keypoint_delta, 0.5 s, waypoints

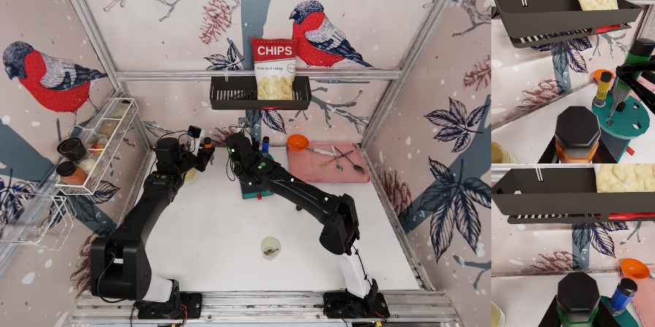R -7 570 610, 0 24 97, 100 0 0, 26. L -134 587 574, 54 26 80, 83 0 -56, 26. Camera 885, 0 76 65, 100 0 0

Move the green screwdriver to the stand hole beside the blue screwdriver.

R542456485522505498471504499 L500500500479500514521500486
